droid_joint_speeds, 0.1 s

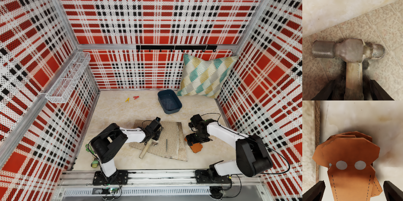R joints 17 82 44 -52 0 4, 204 -242 41, 0 0 -100, 23 -97 0, 86. L joints -47 100 47 -3 -10 -15, 289 33 29, 49 -28 -82, -49 -87 0, 50. Camera -123 75 884, 64 -1 -76, -1 -100 1

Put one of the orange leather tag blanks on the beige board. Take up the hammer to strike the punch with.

[0.00, 0.00, 0.00, 0.00, 0.00, 0.00, 0.01, 0.00, 0.00, 0.00, 0.00, 0.00, 0.00, 0.42]
